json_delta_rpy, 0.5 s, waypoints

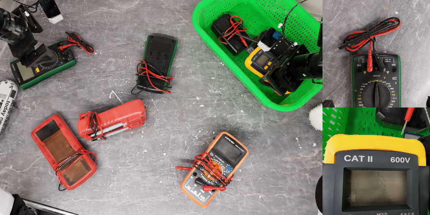R 522 -207 64, 21 40 -89, 89 -45 0, 68. L 431 385 104, 27 -30 -92, -73 -68 1, 88. Camera 153 3 750, 28 7 -96, 25 -97 0

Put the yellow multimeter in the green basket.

{"right": {"position": {"x": -3.5, "y": 2.8, "z": -32.6}, "rotation": {"roll": 0.3, "pitch": 1.4, "yaw": 0.5}, "grip": 0.72}, "left": {"position": {"x": -0.3, "y": -0.2, "z": -0.1}, "rotation": {"roll": 0.0, "pitch": 0.0, "yaw": -0.1}, "grip": 1.00}}
